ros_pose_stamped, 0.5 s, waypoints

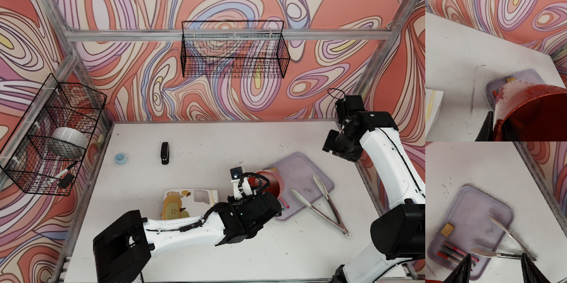R 375 -340 237, 33 -21 -92, -51 -86 1, 56. L 281 -41 191, 88 -16 -44, 1 -93 36, 10. Camera -109 71 890, 64 0 -77, -1 -100 -1
right_pose: {position: {x: 0.3752, y: -0.3398, z: 0.2371}, orientation: {x: 0.946, y: -0.257, z: 0.191, w: 0.059}}
right_gripper: {position: 0.0562}
left_pose: {position: {x: 0.2809, y: -0.0410, z: 0.1911}, orientation: {x: 0.844, y: 0.100, z: 0.505, w: 0.152}}
left_gripper: {position: 0.0104}

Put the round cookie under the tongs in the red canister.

right_pose: {position: {x: 0.3796, y: -0.3413, z: 0.2405}, orientation: {x: 0.943, y: -0.255, z: 0.204, w: 0.059}}
right_gripper: {position: 0.0558}
left_pose: {position: {x: 0.2377, y: -0.0598, z: 0.1935}, orientation: {x: 0.927, y: 0.033, z: 0.326, w: 0.181}}
left_gripper: {position: 0.0003}
